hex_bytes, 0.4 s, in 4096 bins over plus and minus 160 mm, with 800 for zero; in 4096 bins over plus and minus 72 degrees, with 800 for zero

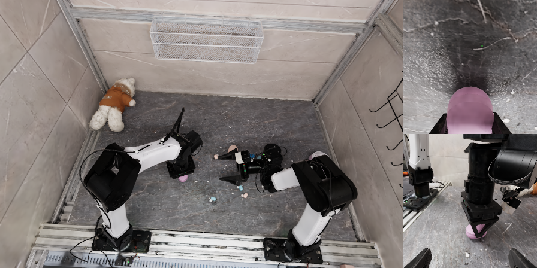R 100 735 332, -100 4 -5, -5 -5 100, 80. L -57 834 347, 1 100 -1, 94 0 34, 41. Camera 869, 2 83 55, 100 -3 0

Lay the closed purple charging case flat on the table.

7EC8008008018017FC24280380381E8008008009F0
